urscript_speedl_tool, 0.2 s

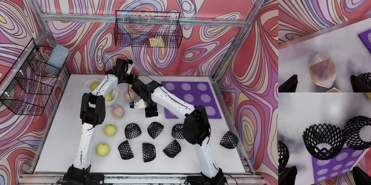R 97 766 501, 21 93 31, -8 -30 95, 95. L -36 774 733, 39 71 59, 89 -13 -44, 91. Camera 886, 2 78 62, 100 -3 0

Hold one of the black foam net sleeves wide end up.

speedl(in_tool([0.005, 0.000, -0.002, 0.00, 0.01, -0.02]), a=5) # right
rq_move(0) # right
speedl(in_tool([-0.005, 0.001, 0.007, 0.00, 0.00, 0.00]), a=5) # left
rq_move(14) # left
